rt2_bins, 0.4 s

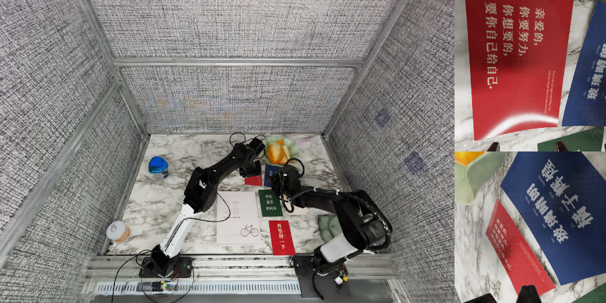R 371 -158 61, 70 27 -66, -57 -36 -74, 0. L 397 -72 65, 13 -28 -95, -1 -96 28, 40. Camera -128 68 889, 64 -1 -77, -1 -100 0

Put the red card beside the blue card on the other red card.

0 136 134 112 130 120 132 255 136 138 115 136 122 131 145
